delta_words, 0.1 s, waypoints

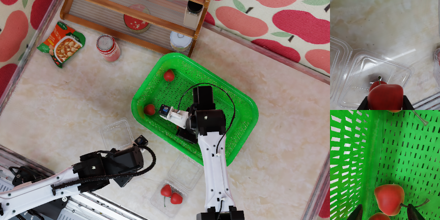R 62 917 33, -27 96 -3, 41 14 90, 55. L -119 885 -96, 24 97 -9, 71 -24 -66, 38. Camera 966, 0 100 10, 100 0 0

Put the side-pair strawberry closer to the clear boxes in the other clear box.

R left 6 down 17 away 6 tipaway 2 tipleft 1 close 1 L right 9 down 34 near 10 tipaway 0 close 3
